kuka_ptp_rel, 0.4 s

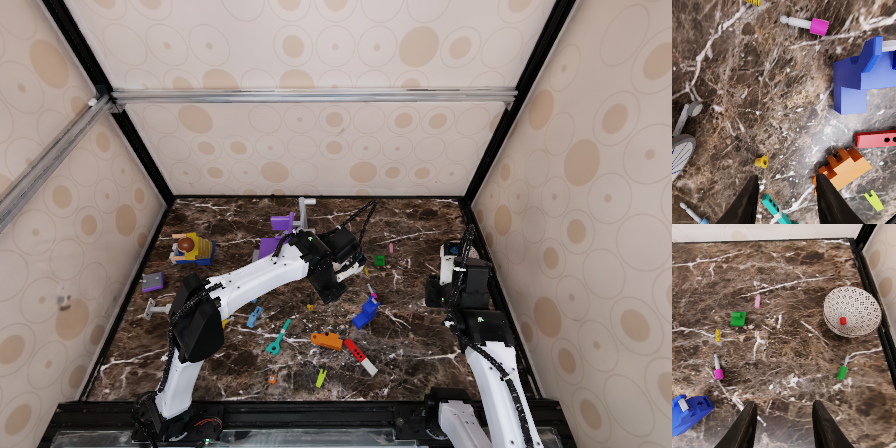R joints -3 49 44 -38 0 -1, 274 -319 199, 74 -3 -68, -4 -100 0, 41. L joints -52 122 110 -66 0 6, 286 -53 119, 13 -16 -98, -84 -54 -2, 41. Camera -109 -58 888, 64 -1 -77, 0 -100 1

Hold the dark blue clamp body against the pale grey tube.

R: PTP_REL {A1 0.44, A2 -0.19, A3 -0.12, A4 0.14, A5 0.83, A6 0.08}
R: GRIP(40.2)
L: PTP_REL {A1 -6.67, A2 10.64, A3 14.27, A4 -0.78, A5 -0.56, A6 -7.93}
L: GRIP(42.3)
